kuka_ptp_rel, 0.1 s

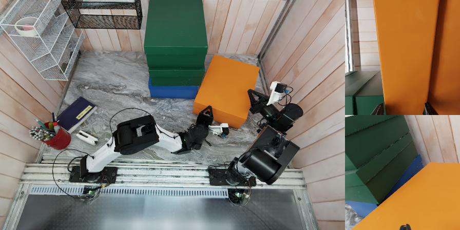R joints -41 74 23 52 -73 24, 310 -368 211, 86 51 1, 46 -78 -41, 0. L joints -74 137 77 54 -51 86, 280 -207 101, 92 -40 -4, -3 2 -100, 36. Camera -174 -43 860, 49 1 -87, 2 -100 0

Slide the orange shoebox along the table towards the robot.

L: PTP_REL {A1 -1.34, A2 -1.54, A3 -2.87, A4 0.81, A5 -1.03, A6 -0.30}
L: GRIP(25.6)
